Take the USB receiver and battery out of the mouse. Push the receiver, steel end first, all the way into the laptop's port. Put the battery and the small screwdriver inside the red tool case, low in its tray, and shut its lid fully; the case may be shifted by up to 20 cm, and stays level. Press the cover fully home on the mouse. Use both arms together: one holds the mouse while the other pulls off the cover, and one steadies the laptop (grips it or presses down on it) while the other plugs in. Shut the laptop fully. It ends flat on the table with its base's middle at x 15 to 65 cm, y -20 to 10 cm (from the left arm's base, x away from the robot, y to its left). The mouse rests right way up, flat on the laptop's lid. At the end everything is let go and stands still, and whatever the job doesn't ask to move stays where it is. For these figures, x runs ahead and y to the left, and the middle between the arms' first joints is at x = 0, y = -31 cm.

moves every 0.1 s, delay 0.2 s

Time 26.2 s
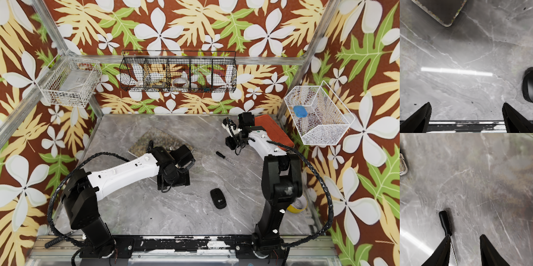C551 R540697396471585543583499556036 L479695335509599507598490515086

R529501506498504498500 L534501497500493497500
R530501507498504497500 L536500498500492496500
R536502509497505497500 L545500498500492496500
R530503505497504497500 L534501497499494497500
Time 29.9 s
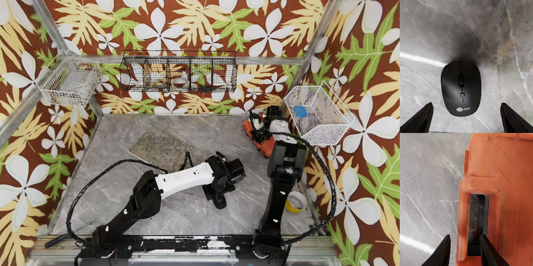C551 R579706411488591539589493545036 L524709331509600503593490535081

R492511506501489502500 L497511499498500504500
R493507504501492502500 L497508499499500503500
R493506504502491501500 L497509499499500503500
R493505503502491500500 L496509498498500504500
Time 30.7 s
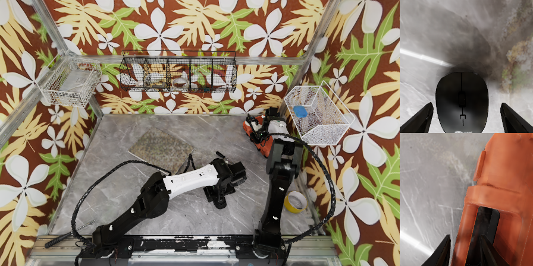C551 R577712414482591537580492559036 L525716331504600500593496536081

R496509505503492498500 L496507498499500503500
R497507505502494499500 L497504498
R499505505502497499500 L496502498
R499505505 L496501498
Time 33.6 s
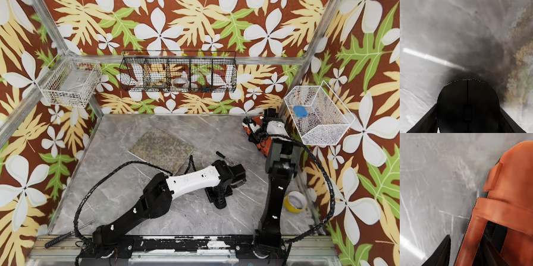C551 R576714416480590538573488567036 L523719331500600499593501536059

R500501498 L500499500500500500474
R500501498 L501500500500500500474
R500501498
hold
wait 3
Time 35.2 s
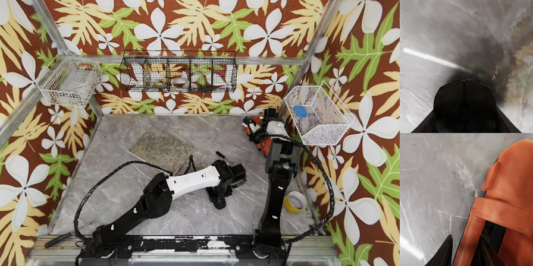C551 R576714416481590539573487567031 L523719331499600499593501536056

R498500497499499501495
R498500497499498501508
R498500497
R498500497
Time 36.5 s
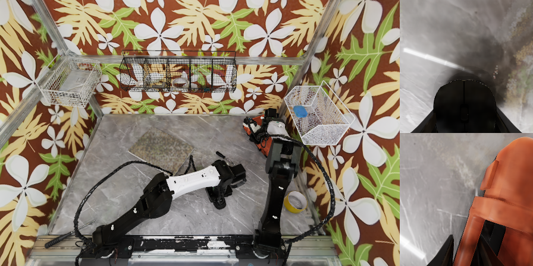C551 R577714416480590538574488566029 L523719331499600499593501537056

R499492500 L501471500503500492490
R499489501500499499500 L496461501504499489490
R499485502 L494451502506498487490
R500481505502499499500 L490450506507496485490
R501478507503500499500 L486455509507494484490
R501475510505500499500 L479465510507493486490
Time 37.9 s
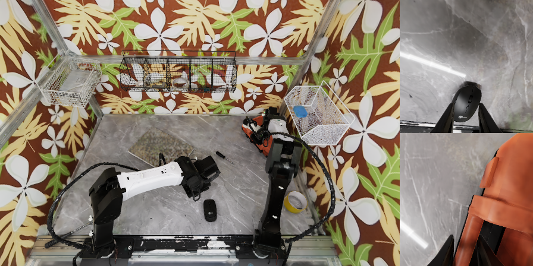C551 R576713412479593530570492571028 L502700331519597511585478548030

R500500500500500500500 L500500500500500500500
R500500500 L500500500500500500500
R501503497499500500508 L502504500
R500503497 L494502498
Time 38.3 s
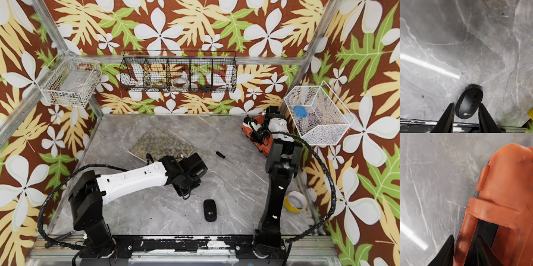C551 R576711413479592532570492571028 L496697333524596515580472552030

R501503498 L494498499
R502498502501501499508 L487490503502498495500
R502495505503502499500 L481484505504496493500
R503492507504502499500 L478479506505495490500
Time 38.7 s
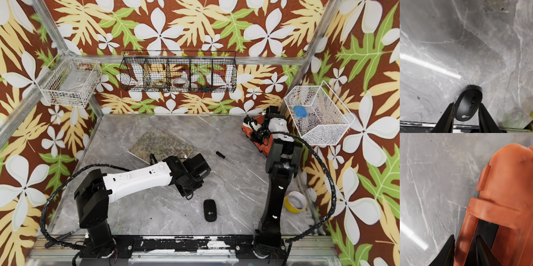C551 R576711413479592531570492571026 L497699332523596515581473552030

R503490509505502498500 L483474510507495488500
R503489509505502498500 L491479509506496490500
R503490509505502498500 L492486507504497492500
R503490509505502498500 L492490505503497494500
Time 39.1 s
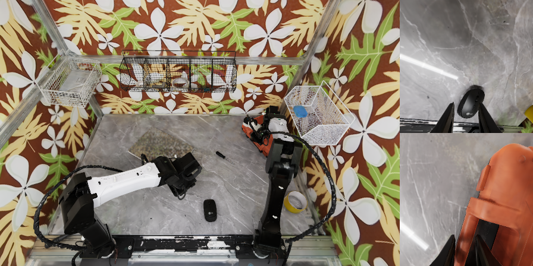C551 R576711413478592531570492571025 L491695333527595518578468554030

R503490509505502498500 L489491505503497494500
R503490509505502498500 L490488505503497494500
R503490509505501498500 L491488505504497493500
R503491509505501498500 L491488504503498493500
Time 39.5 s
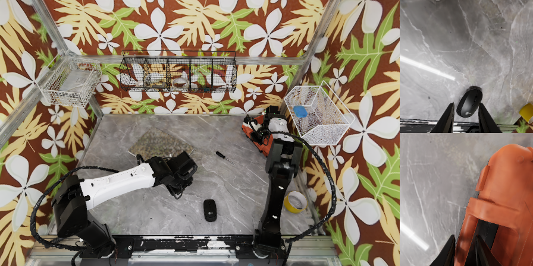C551 R576711413478592532571492570025 L488693334528594520575465556030

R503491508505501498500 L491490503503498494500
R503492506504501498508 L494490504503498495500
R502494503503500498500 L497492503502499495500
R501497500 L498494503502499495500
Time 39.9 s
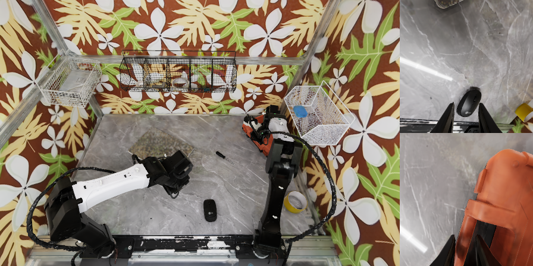C551 R576709414479592534571490569025 L485692334530593523573463557030

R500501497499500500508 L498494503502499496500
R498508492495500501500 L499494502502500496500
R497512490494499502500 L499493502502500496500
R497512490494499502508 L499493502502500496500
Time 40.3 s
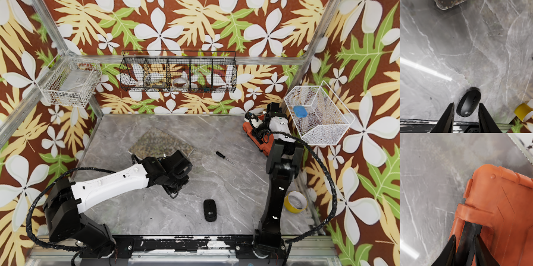C551 R578705418482589541571483568023 L485692334530592523573462557030

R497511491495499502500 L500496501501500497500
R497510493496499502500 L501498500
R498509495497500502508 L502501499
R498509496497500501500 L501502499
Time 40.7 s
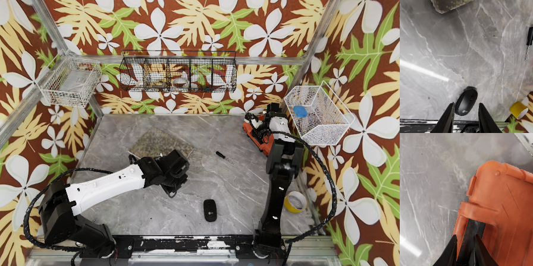C551 R577706416482590539571485568021 L485690335533591525571458557030

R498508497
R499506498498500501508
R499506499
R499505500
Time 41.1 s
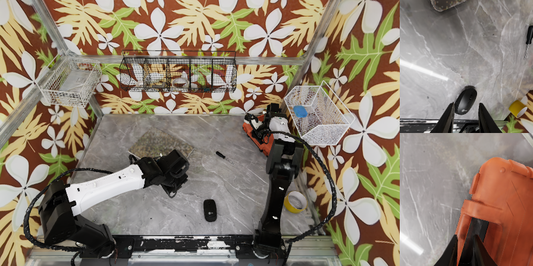C551 R577706415481591537572486569019 L485690335534591525571458557030

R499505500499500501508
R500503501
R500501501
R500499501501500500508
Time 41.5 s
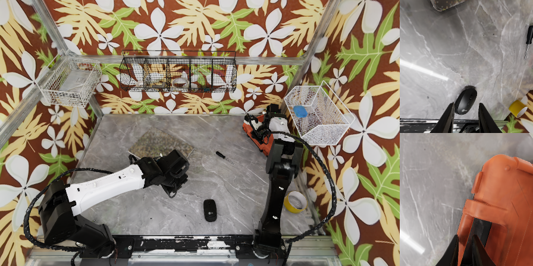C551 R577708415481591536572488569017 L485690335534591525571458557030

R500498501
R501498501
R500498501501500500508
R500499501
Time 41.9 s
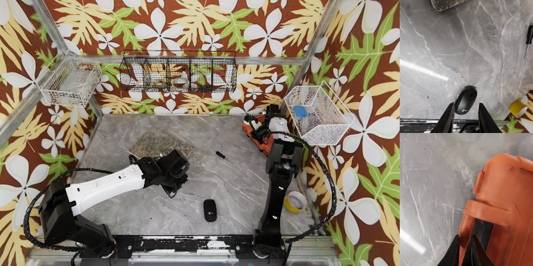C551 R577708415480591536572488569015 L485690335534591525571458557030

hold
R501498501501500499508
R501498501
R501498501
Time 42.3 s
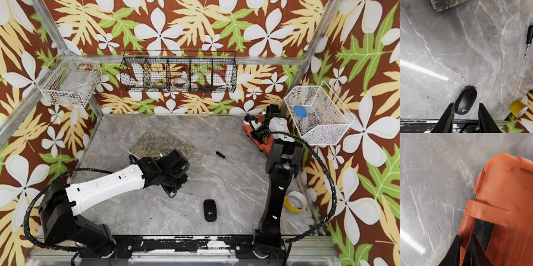C551 R577708415480591536572489569013 L485690335534591525571458556030

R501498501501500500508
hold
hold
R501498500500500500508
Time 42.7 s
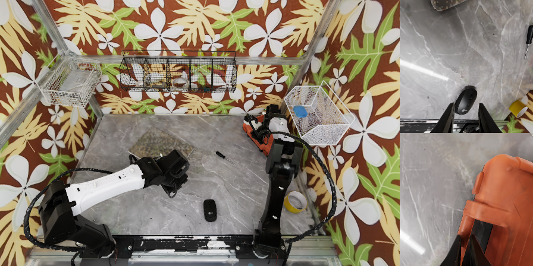C551 R577708415480591536571488569011 L485690335534591525571458556030

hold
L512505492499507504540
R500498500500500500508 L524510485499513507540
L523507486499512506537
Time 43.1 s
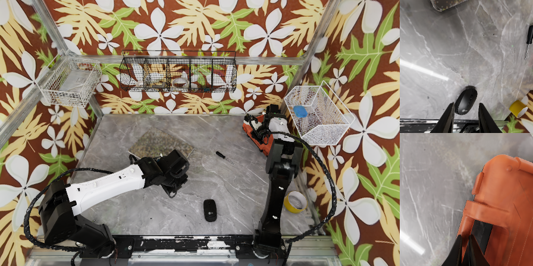C551 R577708415480591536571488569009 L485690335534591524571458556039

L528504483500515506516
R500499500500500500508 L528502482500517507508
R500499500 L524500487500514505500
L526505482499516507500
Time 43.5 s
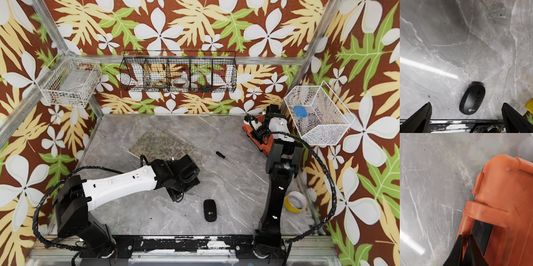C551 R577708415480591536571488569007 L492695331530594518581465547085

R501499500500500500508 L526507480499517509500
L523503485499514507500
L525506481499516507500
R500498500500500499508 L525507479499517509500
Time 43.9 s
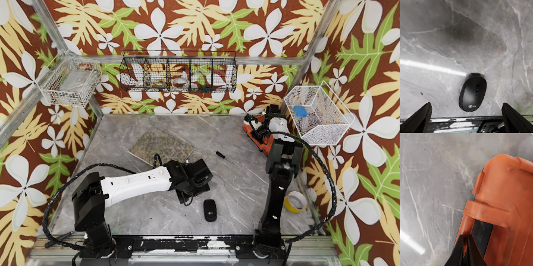C551 R577708415480591536571488569005 L502698326526596512590472534085

L520504483499514507500
L520509481498514508495
R500498501501500499508 L515512482497513510495
L512518487496510511500
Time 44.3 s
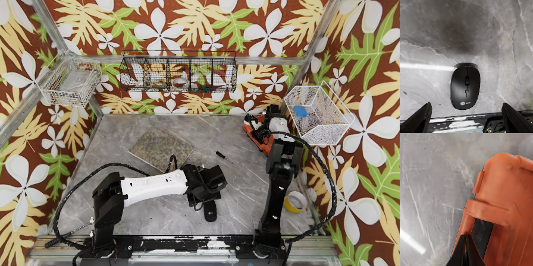C551 R577708415480591536572489569003 L511701321521597508596478519084

L506525489496507512500
R500499501501500500508 L496519491496504510500
L495513493497502508500
L497509495498501506500
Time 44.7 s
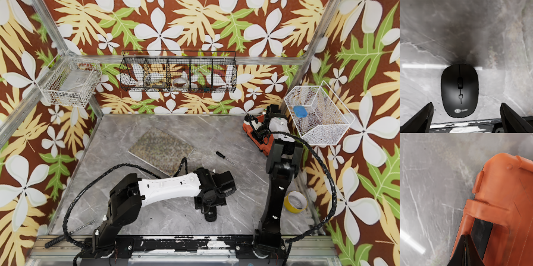C551 R577708415480591536572489569002 L515709319512599504599488511080

R500499501501500500508 L500509496498501505500
L499512496498501505500
L498509495498501505500
L498507495498501504500
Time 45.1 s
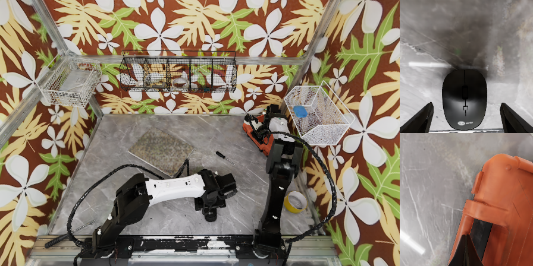C551 R577708415480591536572488569000 L514713319507600502599493511080

L499505496498501504500
L499506496498501504500
L499506496498500504500
L498507495498500504500
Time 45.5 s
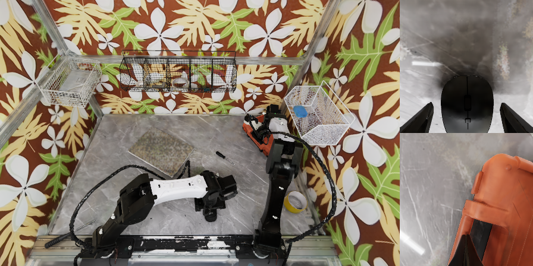C551 R577708415480591536572488569000 L514716319504600501599496510080

L498507495498500504500
L499504496498500503500
L500502496499500503500
L500499496
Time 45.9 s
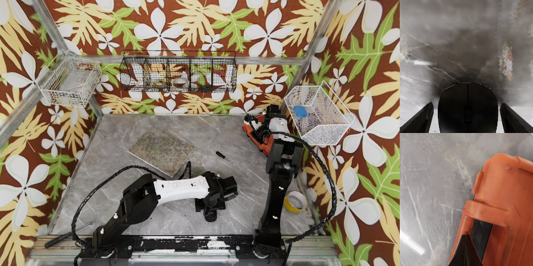C551 R577708415480591536572488569000 L514719319501600500599499510080

L499499496
L498499495
L498499495
L498499495
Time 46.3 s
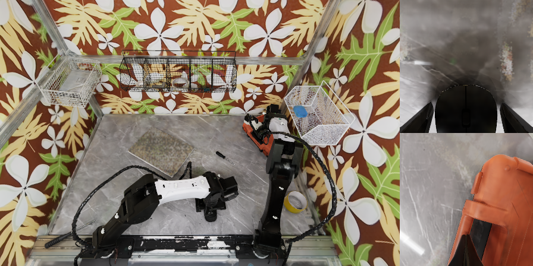C551 R577708415480591537572488569000 L514719319501600500599499510080

L498499497
L499500498
hold
hold
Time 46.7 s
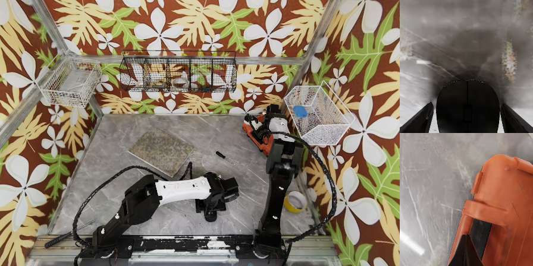C551 R577708415480591537572488569000 L514719318499600499600501509080

hold
hold
hold
L500500500500500499460
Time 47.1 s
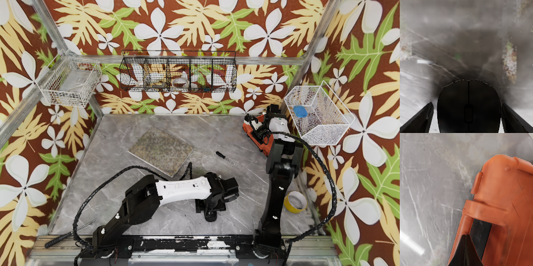C551 R577708415480591537572488569000 L514719317499600499600501510080

L500500500500500499460
L500500500500500499469
L500500500500500500474
L500500500500500500474
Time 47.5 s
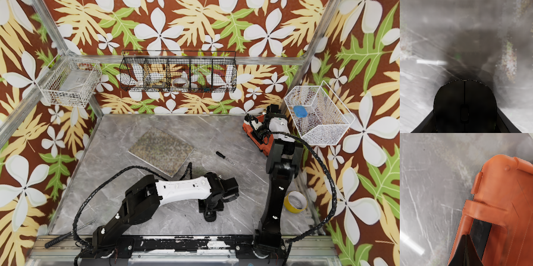C551 R577708415480591537572488569000 L514719317499600499599501510056

L500500500500500500474
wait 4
R501500497500501499535 L500489500501500497490
R502500495500502499535 L500478500502500494490
R504498494501502499520 L497469502503499491490
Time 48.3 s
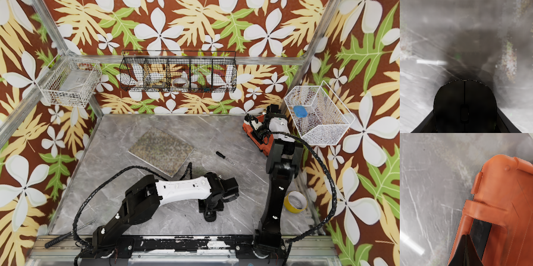C551 R577708415480591537572488569008 L514719317499600499599501510056

R505497496502503498500 L495461504504497489490
R507496498503504498500 L491457511505493485490
R509496498503505497500 L485459517506489483490
R511496498504505497500 L476466522506484483490
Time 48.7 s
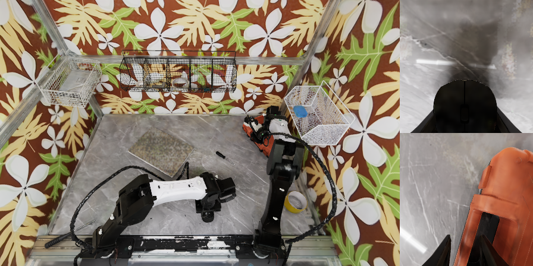C551 R576708412480591536572489569035 L511715316502600500599498511056

R512497498503506497500 L473471527506481483490
R511497501503505497500 L486478522506485486490
R510499503503505498500 L487478522507485485490
R509501503502504498500 L483478523507484484490
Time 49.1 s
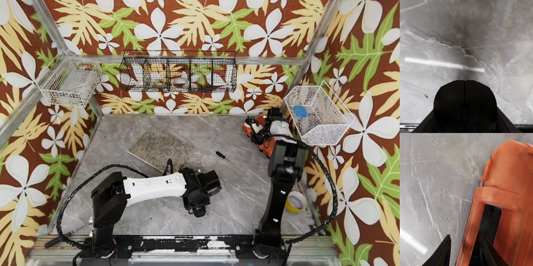C551 R577707409482591537573488567035 L500708320512599504596488525056

R508502502501504498500 L486480520507487486490
R507505505501503499500 L483476524507485486490
R506508506500503500500 L487476525508486485490
R506509506 L486480521507488487490
